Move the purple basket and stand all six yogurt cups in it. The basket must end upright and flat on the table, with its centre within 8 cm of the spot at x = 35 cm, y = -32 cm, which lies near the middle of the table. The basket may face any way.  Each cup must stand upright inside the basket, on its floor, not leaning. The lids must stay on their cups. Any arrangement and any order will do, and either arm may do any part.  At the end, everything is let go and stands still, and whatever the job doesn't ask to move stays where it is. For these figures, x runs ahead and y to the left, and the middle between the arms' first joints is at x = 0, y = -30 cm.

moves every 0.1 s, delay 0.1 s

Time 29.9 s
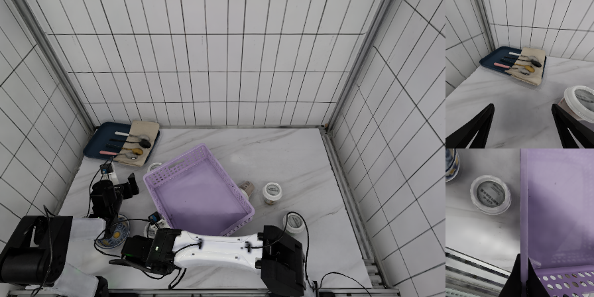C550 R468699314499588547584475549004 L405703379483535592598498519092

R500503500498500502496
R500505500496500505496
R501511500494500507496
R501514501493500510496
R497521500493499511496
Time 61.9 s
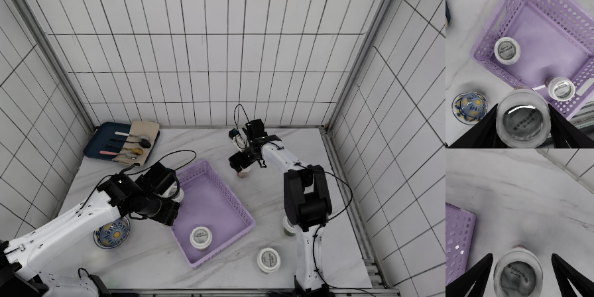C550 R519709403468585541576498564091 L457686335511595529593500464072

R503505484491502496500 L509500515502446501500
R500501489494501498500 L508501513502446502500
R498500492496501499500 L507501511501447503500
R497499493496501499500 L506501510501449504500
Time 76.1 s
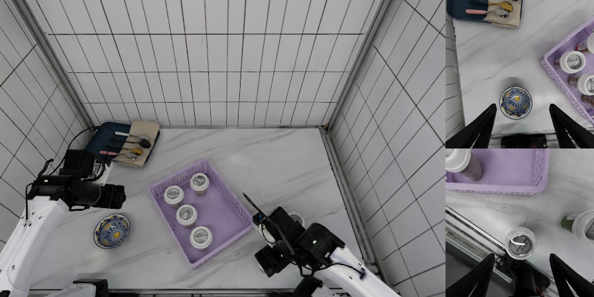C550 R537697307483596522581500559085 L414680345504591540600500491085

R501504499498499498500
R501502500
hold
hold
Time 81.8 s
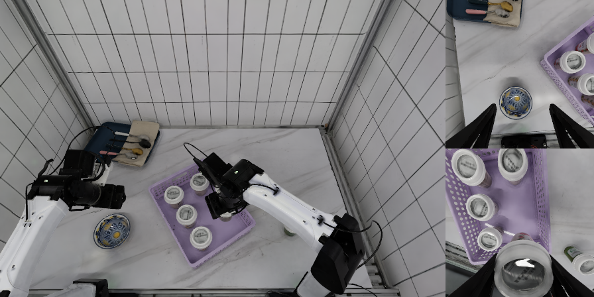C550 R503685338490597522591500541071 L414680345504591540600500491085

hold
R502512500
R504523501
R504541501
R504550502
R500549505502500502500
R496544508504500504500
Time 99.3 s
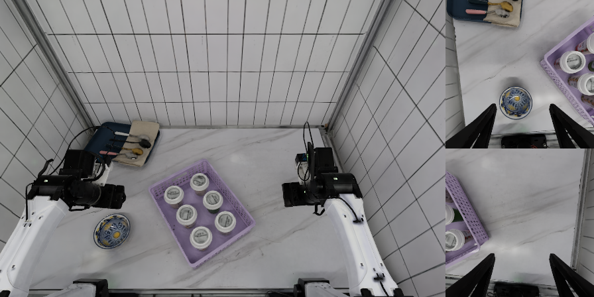C550 R561680345497591541600500508085 L414680345504591540600500491085

hold
hold
hold
hold
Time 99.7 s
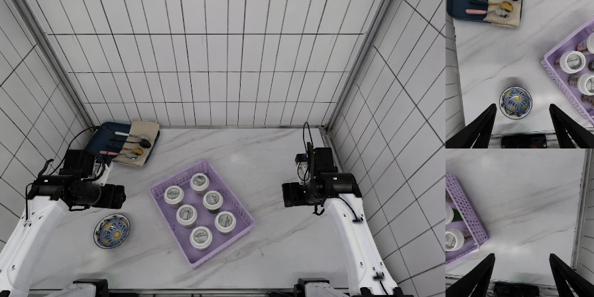C550 R561680345497591540600500508085 L414680345504591540600500491085

hold
hold
hold
hold
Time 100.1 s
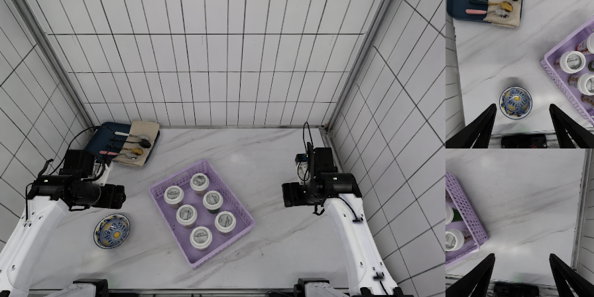C550 R561680345497591540600500508085 L414680345504591540600500491085

hold
hold
hold
hold
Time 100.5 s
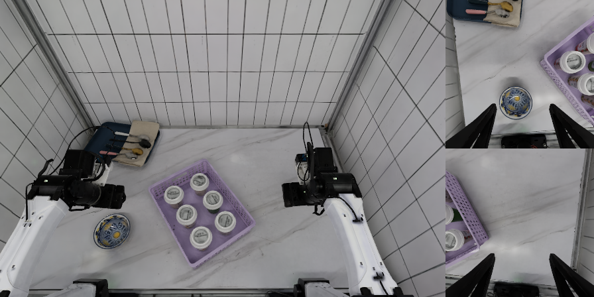C550 R561680345497591540600500508085 L414680345504591540600500491085

done
